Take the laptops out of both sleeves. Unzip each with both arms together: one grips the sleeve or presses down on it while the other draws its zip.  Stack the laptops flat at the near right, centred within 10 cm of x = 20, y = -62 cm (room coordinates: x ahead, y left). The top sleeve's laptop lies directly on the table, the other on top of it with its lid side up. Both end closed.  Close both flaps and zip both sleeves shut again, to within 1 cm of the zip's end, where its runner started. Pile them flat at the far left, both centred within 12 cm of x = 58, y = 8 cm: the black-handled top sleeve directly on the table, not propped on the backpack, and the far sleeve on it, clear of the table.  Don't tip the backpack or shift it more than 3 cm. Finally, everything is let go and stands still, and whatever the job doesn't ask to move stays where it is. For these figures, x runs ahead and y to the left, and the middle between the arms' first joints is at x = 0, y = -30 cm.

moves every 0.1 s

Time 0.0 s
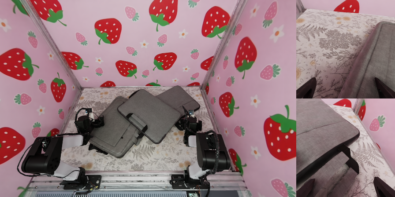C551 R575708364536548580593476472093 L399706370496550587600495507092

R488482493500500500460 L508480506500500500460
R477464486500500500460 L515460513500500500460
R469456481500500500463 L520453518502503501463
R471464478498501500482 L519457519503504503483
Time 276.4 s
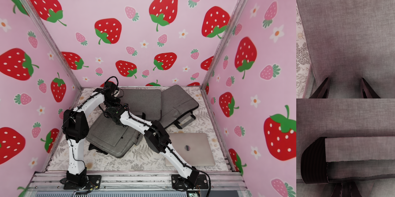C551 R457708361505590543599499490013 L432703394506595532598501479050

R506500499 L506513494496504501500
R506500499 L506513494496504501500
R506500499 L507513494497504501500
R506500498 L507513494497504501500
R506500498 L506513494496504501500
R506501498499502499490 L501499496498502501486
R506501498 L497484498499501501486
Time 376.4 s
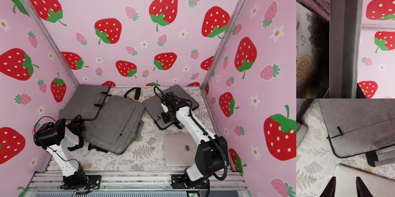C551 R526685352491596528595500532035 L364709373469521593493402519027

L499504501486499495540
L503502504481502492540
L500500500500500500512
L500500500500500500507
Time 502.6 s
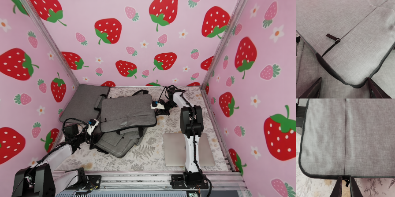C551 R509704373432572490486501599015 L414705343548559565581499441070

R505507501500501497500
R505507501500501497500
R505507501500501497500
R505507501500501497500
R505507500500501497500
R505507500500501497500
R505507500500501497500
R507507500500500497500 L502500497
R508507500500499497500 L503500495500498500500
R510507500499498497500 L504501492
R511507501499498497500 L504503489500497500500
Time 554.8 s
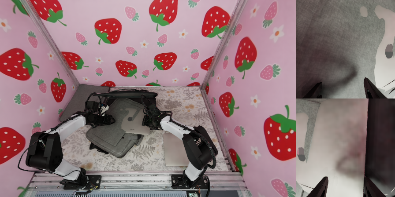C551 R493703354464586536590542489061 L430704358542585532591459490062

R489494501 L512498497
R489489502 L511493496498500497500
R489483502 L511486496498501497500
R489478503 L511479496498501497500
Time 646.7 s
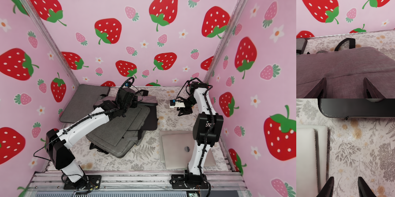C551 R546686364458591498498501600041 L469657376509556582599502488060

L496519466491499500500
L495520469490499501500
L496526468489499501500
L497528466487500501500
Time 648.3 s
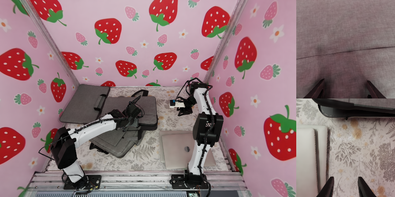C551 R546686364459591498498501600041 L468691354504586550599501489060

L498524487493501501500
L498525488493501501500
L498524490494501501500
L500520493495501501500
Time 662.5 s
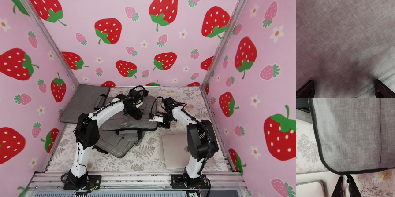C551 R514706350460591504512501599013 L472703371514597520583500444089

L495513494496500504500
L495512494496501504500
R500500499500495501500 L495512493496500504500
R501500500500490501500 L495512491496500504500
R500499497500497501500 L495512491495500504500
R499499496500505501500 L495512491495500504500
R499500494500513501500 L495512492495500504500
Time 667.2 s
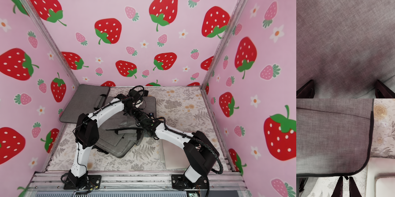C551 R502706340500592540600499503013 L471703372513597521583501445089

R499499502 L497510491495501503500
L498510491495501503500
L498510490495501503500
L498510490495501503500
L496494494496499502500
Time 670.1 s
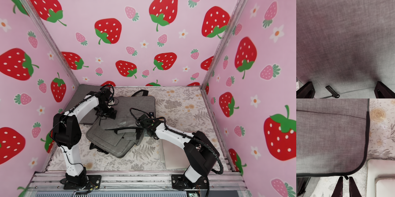C551 R501705341499591542600499503012 L423703367502600504597499477089

L489503502503496501500
L489505501502496501500
L488507499502496501500
L488507499501496501500
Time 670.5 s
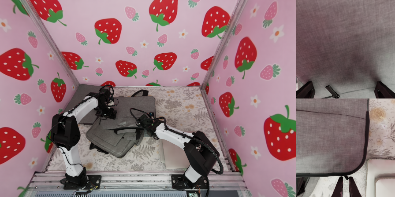C551 R502705341500591541600499503012 L423704367502600507597499477089

L489506500500496501500
L489506499499496502500
L489505499499496502500
L489506499499496502500
L489506499499496502500
L489506499499496502500
L489505499499496502500
L489505499499496502500
L489505499499496502500
L489505500499496502500
L489505499499496502500
L489505500499496502500
R499500502500498500500 L493508495499496502500
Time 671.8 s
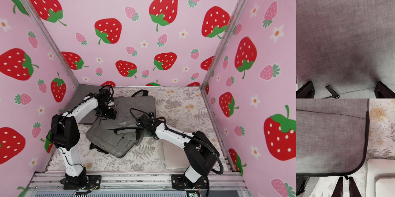C551 R502706340500591541600499503013 L423704367503600507597499477089

R499500502 L498511491499496502500
R485500501 L497511491499496502500
R471500501 L497511491497496502500
R473499502 L496510491496496502500
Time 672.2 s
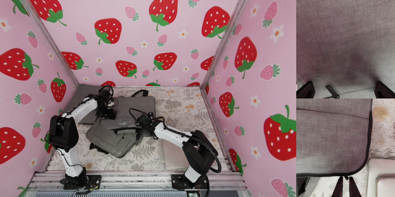C551 R500706340500592539600498504013 L423704367503599510597500477089

R466498502 L497510491496496502500
R466497502 L497510492496496502500
R463496502502499502500 L497510491495496502500
R470496502502498502500 L497510491495496502500
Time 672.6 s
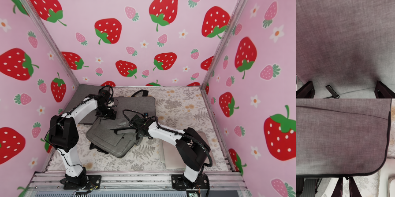C551 R494706340502592539600497503013 L423704367503599510597500477090

R472496502502498502500 L497510491495496502500
R473496502502498503500 L497510491495496502500
R472496502502498503500 L497510491495496502500
R473496502503498503500 L497510491495496502500
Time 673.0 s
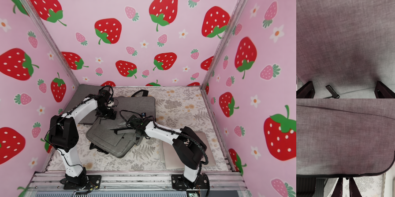C551 R490706340502592539600497503013 L423704367503599510597500477090

R473496502503498503500 L497510491495496502500
R473496502503498503500 L497510491495496502500
R473496502502498503500 L497510491495496502500
R473496502502498503500 L497510491495496502500
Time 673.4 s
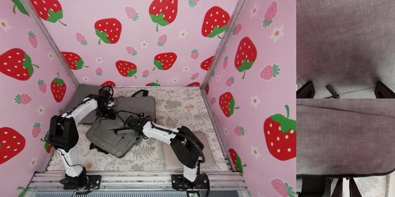C551 R487706340502592539600496503013 L423704367503599510597500477090

R476496502502498503500 L497510491495496502500
R479497502502498503500 L497510491495496502500
R481497502503498503500 L497510491495496502500
R481496502503498503500 L497510491495496502500
R482496502503498503500 L497510492495496502500
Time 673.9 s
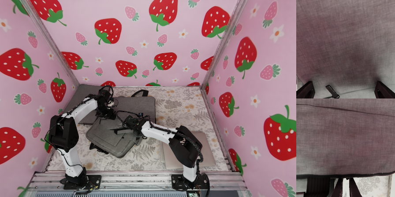C551 R486706340503592539600496503013 L423704367503599510597500477090

R482497502503498503500 L497510491495496502500
R484497502502498504500 L497510491495496502500
R487497503502499504500 L497510491495496502500
R491497503501499503500 L497510492495496502500
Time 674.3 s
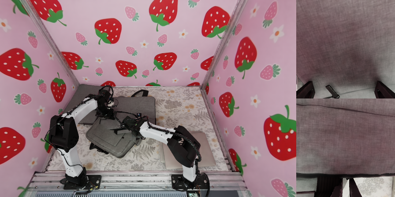C551 R483706340502592540600496504013 L423704367503599510597500477090

R493497503501500503500 L497510492495496502500
R495497503 L497510491495496502500
R497497503 L497510491495496502500
R497497503 L497510491495496502500
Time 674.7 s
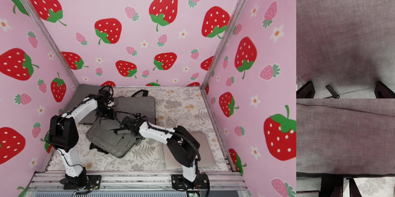C551 R482706340501592540600497505013 L423704367503599510597500477090

R498497503 L497510491495496502500
R499497503 L497510492495496502500
R499497503 L497510491495496502500
R499498502 L497510491495496502500
R500498502 L497510491495496502500
R500498502 L497510491495496502500
R500498502 L497510491495496502500
R500498502 L497510491495496502500
R500498502 L497510492495496502500
R500498502 L497510491495496502500
R500498502 L497510492495496502500
R500498502 L497510492495496502500
R500498501 L497511491495496502500
R499499500 L497512490495496502500
R490499500 L498512490495496502500
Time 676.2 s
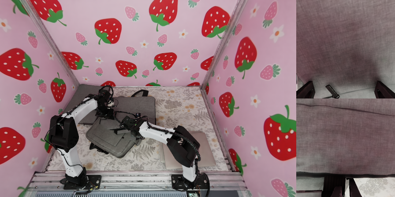C551 R481706340499592540600498505013 L423704367502599510597500477090

R481499499 L497512490495496502500
R474499499 L497512490495496502500
R471500498 L497513490495496502500
R473500498 L497512490495496502500
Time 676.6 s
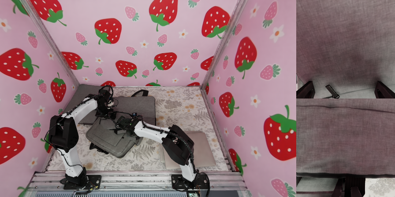C551 R474706340499592540600499504013 L423704367502599511597500478090

R475500498 L497512490495496502500
R480500498 L497512490495496502500
R487500498 L497512490495496502500
R490500498 L496512490495496502500
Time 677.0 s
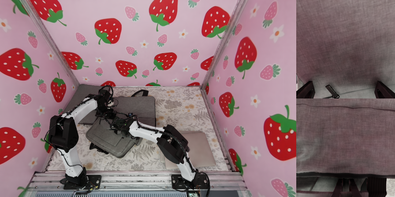C551 R468706340499592540600500503013 L423704367502599511597500478090

R490500498 L496512490495496502500
R488500498 L497513490495496502500
R487500498 L497513490495497502500
R486500498502498499500 L497513490495497502500
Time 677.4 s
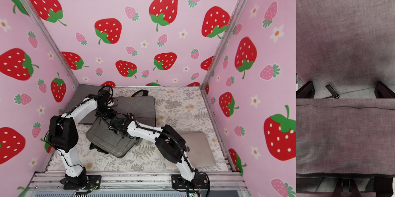C551 R466706340500592539600499502013 L423704367502599511598500478090

R487500498502498499500 L496512490495496502500
R489500498502497499500 L497512490495497502500
R492500498502497499500 L497512490494497502500
R494500498502497499500 L497513490494497502500
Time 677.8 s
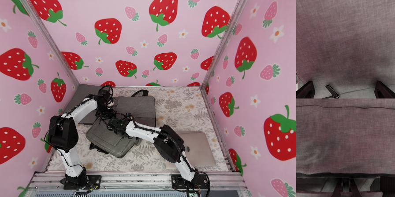C551 R465706340500592540600499502013 L423704367502599511598500478090

R494500498502497499500 L497513490494497502500
R494500498502497499500 L497513490494497502500
R494500498502497499500 L497513490494497502500
R495500498502497499500 L497512490494497502500
R496501499 L497512490494497502500
R497501499 L497512490494497502500
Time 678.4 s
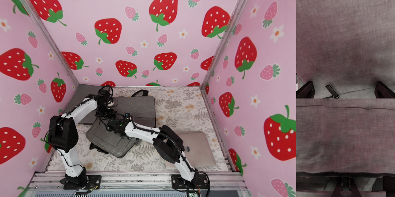C551 R463706340500591541600499503013 L423704367502599511598500478090

R498501499 L498512490495497502500
L498512490495497502500
L497513490494497501500
L497513490494496501500
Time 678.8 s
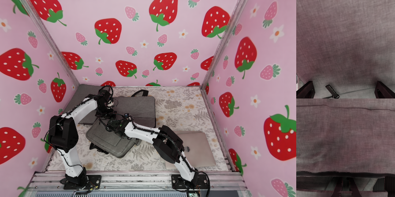C551 R463706340500591542600499504013 L423704367502599511598500478090

L497513490495497502500
L498512490495497502500
L497513490495497502500
L497512490494497502500
R501500499499502500500 L497512490494497502500
R501500499499503500500 L498511490494497502500
R494500499499503500500 L497511490495497502500
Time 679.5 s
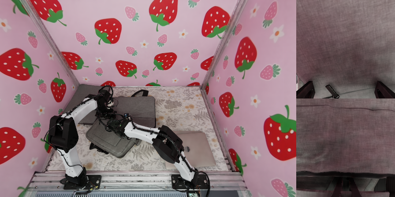C551 R463706340499591542600498505013 L423704367502599511598500478090

R489501499 L497512490494497502500
R485501499 L497512490494497502500
R490501499 L498512490494497502500
R492501499 L498512490495497502500
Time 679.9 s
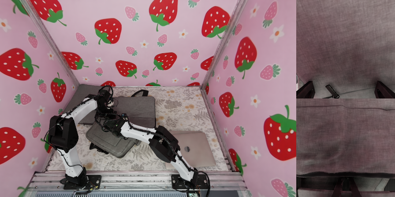C551 R458706340500591541600499504013 L423704367502599511598500478090

R494501499 L497512490494497502500
R493501499 L497512490494496501500
R494501499 L497512490494496501500
R494501499 L497512490495497502500
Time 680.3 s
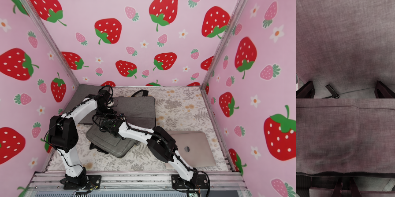C551 R454706339499591541600499504013 L423704367502599511598500478090

R495501499 L498512490495497502500
L497512490495497502500
R502501500500503499500 L497512490494497502500
R505501500500503498500 L497512490494497502500
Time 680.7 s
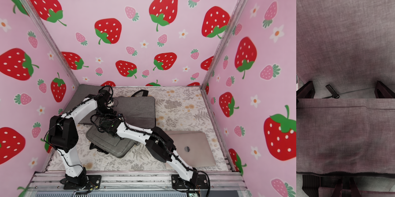C551 R452706339498591541600500505013 L423704367502599511598500478090

R506501500500503498500 L498512490495497502500
R506501500500503498500 L498512490495497502500
R507501500500503498500 L497512490494497502500
R507501500500503498500 L497512490494496501500
R507501500500503498500 L497512490494496501500
R507501500500503498500 L498512490495497502500
R507501500500503498500 L498512490495497502500
R507501500499503498500 L497512490495497502500
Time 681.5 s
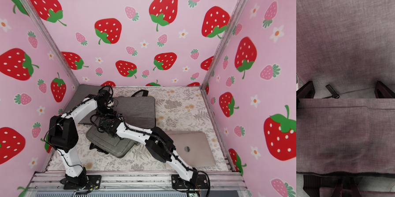C551 R452706339498591542600500505013 L423704367502599511598500478090

R507501500499502498500 L497512490494496502500
R507501500 L497512490494497502500
R507501500 L497512490494497502500
R507501500 L497512490494497502500
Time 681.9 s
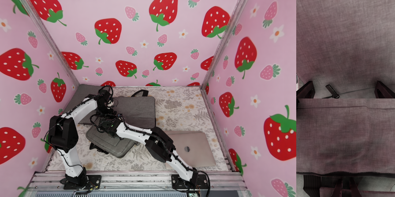C551 R452706339498591542600500504013 L423704367502599511598500478090

R506501500500502498518 L497512490494497502500
R505501501500501499518 L497512490494497502500
R504501500500500498511 L497512490494497502500
R504503499 L498511490495497502500
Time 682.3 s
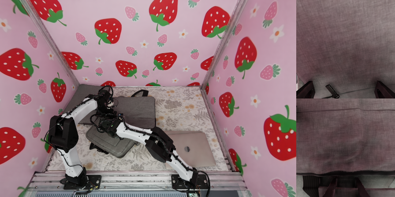C551 R453705339500591542600500501029 L423704367502599511598500478090

R503503499499498498500 L498511490495497502500
R502503499 L497511490495497501500
R502503499 L497511490495496501500
R502503499 L497511490495497501500
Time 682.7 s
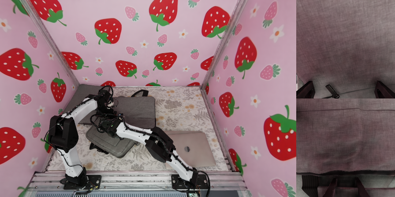C551 R453705339500591542600499501029 L423704367502599511598500478090

R502503499 L498511490495497502500
R502503499 L497511490495497502500
R501502500 L498511490495497502500
L497511490495497502500
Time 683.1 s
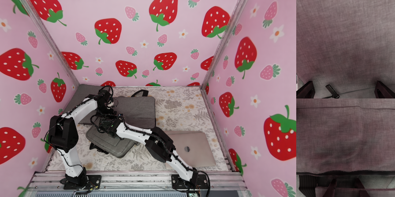C551 R453706339501591542600498503029 L423704367502599511598500478090

L497511490495497502500
L497511490495497502500
L497511490495497501500
L497511490494497501500
L498511490495497501500
L498511490495497502500
L498511490495497502500
R504486499498496501540 L497511490495497502460
R509472498497493500540 L497511490495497502460
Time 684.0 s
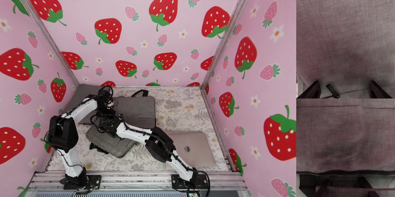C551 R453705339500591541600498505059 L423704366502599511598501479062

R510470497498493500540 L497511490494497502470
R521472506497490500521 L498511491495498502491
R530479513496486499511 L497511491495499502495
R535487516495484498500 L497511491495499501500
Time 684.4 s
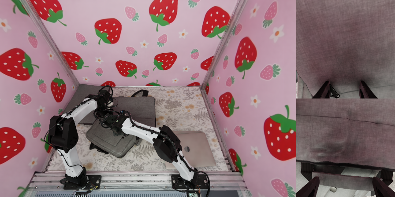C551 R458698340497592538599498512089 L423704366502599511598501480043

R531492524496482499500 L497499489497497501500
R524494528496480500500 L498488486499496501500
R517496527496480500500 L498481485500495501500
R514497530496481501500 L500480472502493501500
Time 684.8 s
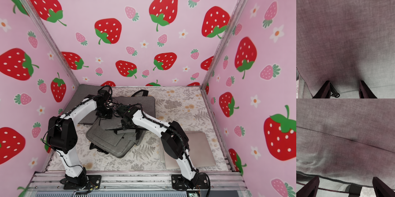C551 R471696350494595531596496528089 L423703365501599513599501483043

R511496533497482501500 L504480459505492501500
R509495537497482502500 L508478452508492501500
R507497541497482501500 L511476456511492500500
R509506540494481499500 L513475465514491500500
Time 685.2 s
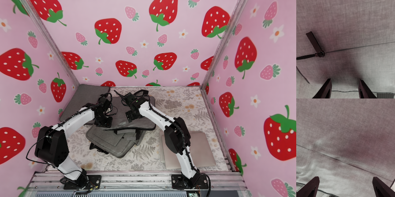C551 R476692361488595530592499539089 L424703349499599511599502488043

R509512536493481497500 L512473473517491499500
R506521523493482497500 L516472476520490498500
R503527511493484497500 L519469481523488497500
R500530503493486498500 L521466487526488496500
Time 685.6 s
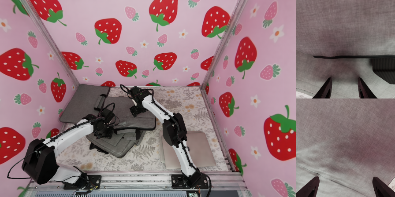C551 R481695372487596524585499552089 L428703331493599515600508494043

R496527501495490499500 L531470502525488495500
R495522500497493500500 L537476514522489494500
R495517500498496501500 L539480522519490493500
R496518499498498501500 L536482526517491493500
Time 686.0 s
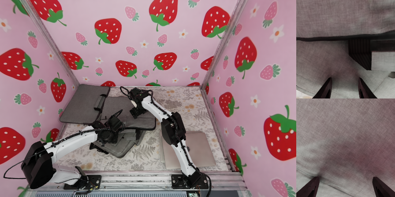C551 R480700372487597520581499558089 L436705326489597522599511500043

R497516499 L534479529517493492500
R497514500 L532476531517495491500
R497511500 L530475530516497491500
R496509501 L528474528515497491500
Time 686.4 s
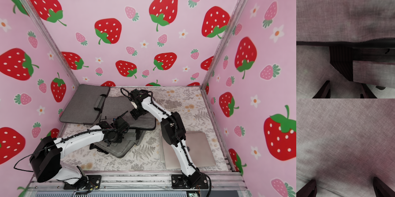C551 R480702371487597519581499558089 L441707328488596524599512504043

R497507501 L526473526514498491500
R497508500 L525473525514499491500
R498508500 L524473525513499491500
R498508500 L525473524513499491500
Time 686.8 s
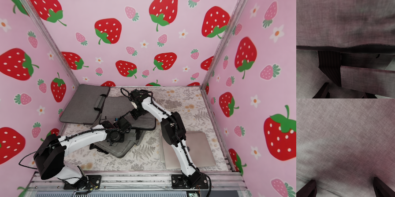C551 R480702371486597520581499558089 L444708329488596525599511504043

R498509500 L525473524513499491500
R498509499 L522473522513499491500
R498508499 L520473521513499492500
R498509499 L518473521512500492500
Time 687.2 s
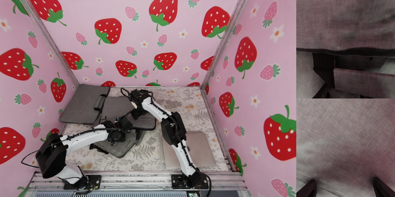C551 R480702371486597520581500558089 L446708330488596526599511505043

R498509499 L518473521512500492500
R498508499 L518473520512500491500
R498508500 L518473520512500491500
R499508500 L515475518511500492500
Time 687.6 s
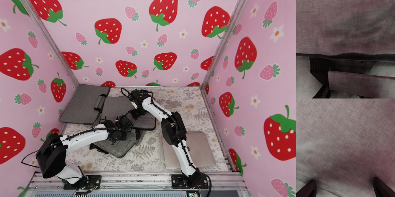C551 R480702371485597520581500558089 L448706333491595530600508505043

R499508500 L510479513508500494500
R499507500 L504485507505500497500
R499507500 L501491503503500498500
R499507500 L499497500
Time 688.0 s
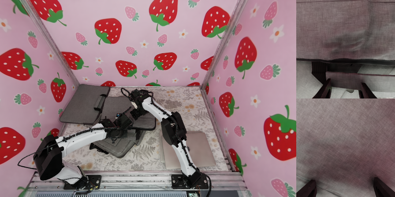C551 R480703371485597520581500559089 L450701336495593536600503506043

R499507500
R499507500 L499502498
R499507500 L499503498
R499507500 L499503498
R499507500 L499503498
R500507500 L499503498
R500507500 L499503498
R499507500 L499503498
R499507500 L499502499
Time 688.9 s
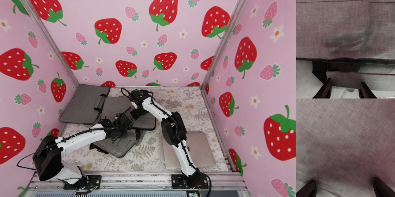C551 R480703371485597520581500559089 L450702335495593536600503506043

R499507500
R500507500
R499507500
R501509498 L502506502
R501511497 L503510504
R502512496 L504512506
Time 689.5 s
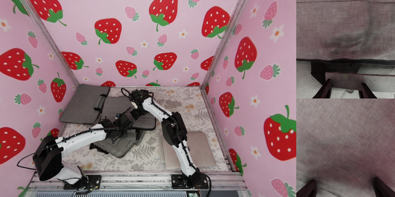C551 R480702371484596521581500559089 L451702336496593537600502506043

R503513495 L504514506
R504515494 L504515506
R504515494497500498500 L503512504
R504515494496500497500 L501512504
